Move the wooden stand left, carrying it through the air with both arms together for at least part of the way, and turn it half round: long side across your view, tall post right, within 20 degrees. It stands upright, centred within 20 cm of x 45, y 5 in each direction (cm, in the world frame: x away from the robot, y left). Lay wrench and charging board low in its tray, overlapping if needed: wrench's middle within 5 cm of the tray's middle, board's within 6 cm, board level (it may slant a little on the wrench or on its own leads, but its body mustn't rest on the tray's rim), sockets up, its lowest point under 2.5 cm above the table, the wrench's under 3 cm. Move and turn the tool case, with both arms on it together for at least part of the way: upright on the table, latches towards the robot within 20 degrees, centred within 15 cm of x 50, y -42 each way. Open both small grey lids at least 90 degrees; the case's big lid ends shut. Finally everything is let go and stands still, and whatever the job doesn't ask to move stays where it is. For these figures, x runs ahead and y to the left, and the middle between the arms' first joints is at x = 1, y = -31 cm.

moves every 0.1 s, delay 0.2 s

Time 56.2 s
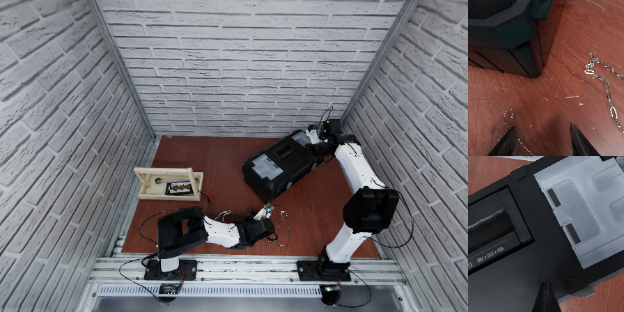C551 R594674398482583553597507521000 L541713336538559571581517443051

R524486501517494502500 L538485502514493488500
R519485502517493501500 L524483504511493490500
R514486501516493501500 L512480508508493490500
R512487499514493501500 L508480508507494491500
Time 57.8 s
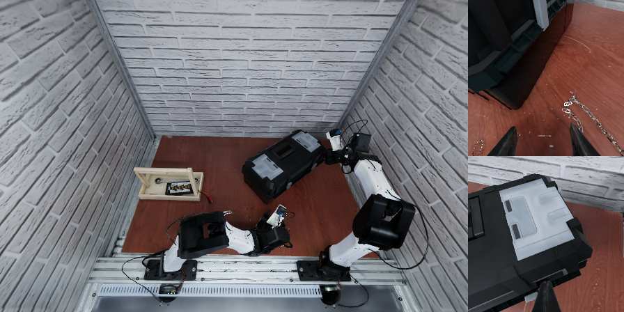C551 R612673398476565572596503529000 L554709337538542583587515453051

R497492496503498501500
R499495497
hold
R500502500
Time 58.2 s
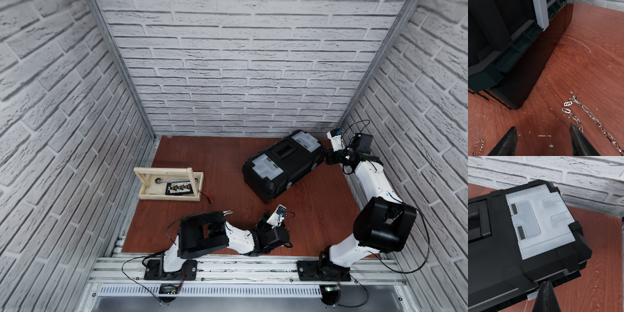C551 R612671397474562574595502531000 L554709337538542583587515453051

R500503500
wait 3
R510504511500498502500
R520506522501497503500
R529508532501495505500
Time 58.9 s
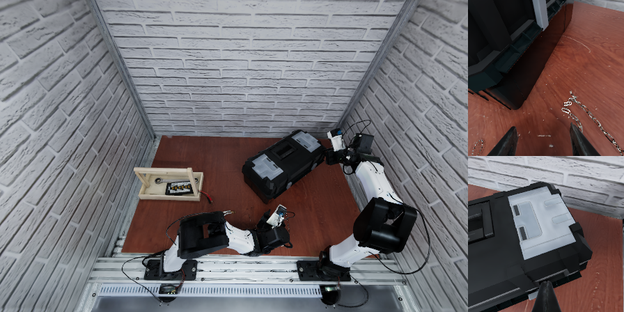C551 R612671397473562574595503532000 L554709337538542582587515452051

R522507527500496504500
R518506526501494505500
R517505526501493506500
R523506532501492507500
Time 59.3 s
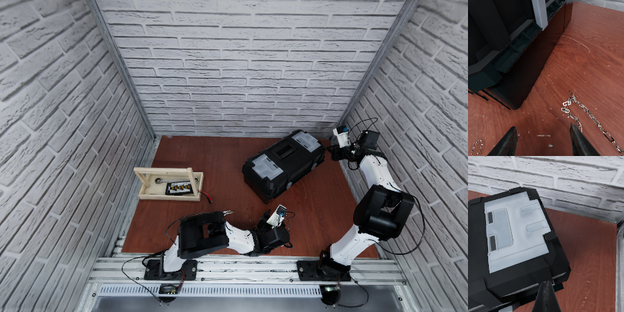C551 R621673406470560574594506533000 L554710337538542582587514452051

R519510524499494506500
R514521520498493508500
R509528519499491510500
R508527520500491509500
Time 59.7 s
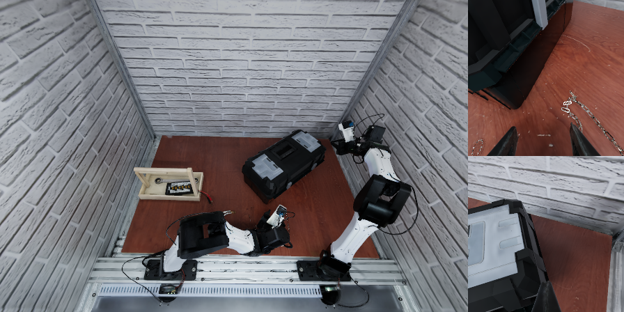C551 R629674415464556574592509538000 L554710337538542582587515452051

R503537514499491510500
R496541508500491511500
R491544507501489512500
R492535506502491509500
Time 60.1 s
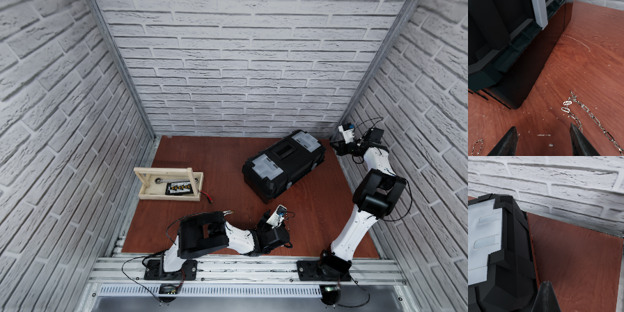C551 R631683420454553571588517545000 L554710337538542582587515452051

R492541505501491510500 L506500512
R492544505501491510500 L512501525500501500500
R491550506502491511500 L518501534500503501500
R492544504501492510500 L512502529501503501500
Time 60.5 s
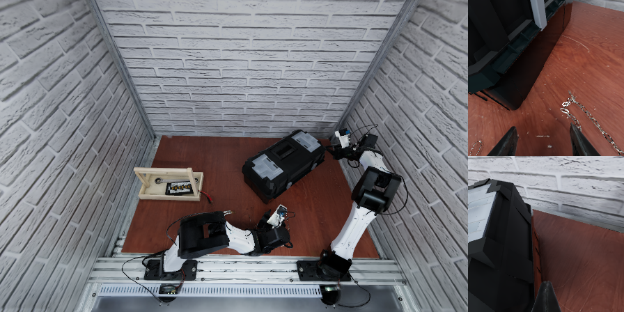C551 R629692422444546568582522553000 L556709339539542582587513452051

R488540502501489509500 L511501526501504501500
R483537501501486509500 L512501525501504501500
R476527499501482507500 L513499527501504500500
R468520495499479506500 L509499528502503500500
